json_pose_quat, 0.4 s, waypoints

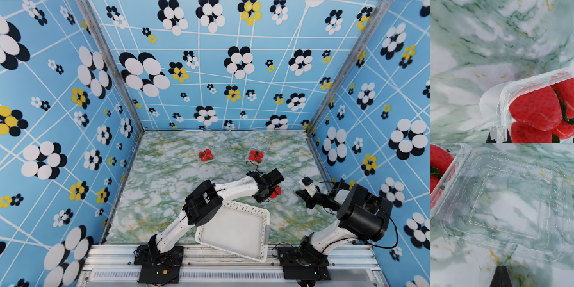R 280 -367 24, 56 53 -64, 68 -73 -1, 0. L 262 -180 49, 22 -33 -92, 46 -79 40, 6. Camera -108 68 900, 64 0 -77, 1 -100 0
{"right": {"position": [0.280, -0.367, 0.024], "rotation": [0.159, -0.845, -0.329, -0.391], "gripper": 0.000}, "left": {"position": [0.262, -0.180, 0.049], "rotation": [0.195, 0.944, 0.258, 0.064], "gripper": 0.006}}

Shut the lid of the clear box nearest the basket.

{"right": {"position": [0.314, -0.357, 0.039], "rotation": [0.175, -0.815, -0.322, -0.450]}, "left": {"position": [0.262, -0.180, 0.046], "rotation": [0.197, 0.945, 0.255, 0.061], "gripper": 0.000}}
